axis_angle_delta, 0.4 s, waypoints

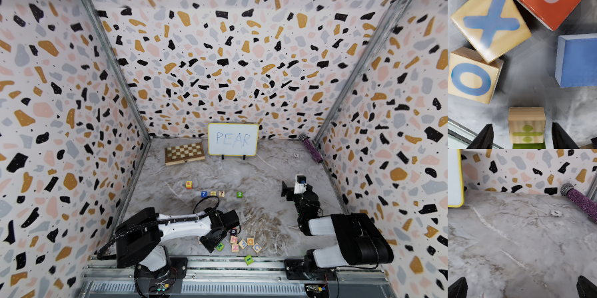R 356 -296 99, 97 -2 -25, 0 -100 8, 94. L 98 95 23, -1 0 -100, 73 -68 -1, 49. Camera -106 64 883, 66 -1 -75, 1 -100 2

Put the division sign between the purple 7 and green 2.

right position: 0.0 0.0 0.0; rotation: 0.60 -0.80 0.07 0.1
left position: 0.2 -0.3 -0.5; rotation: 0.34 -0.27 0.90 0.1; gripper: 5.0
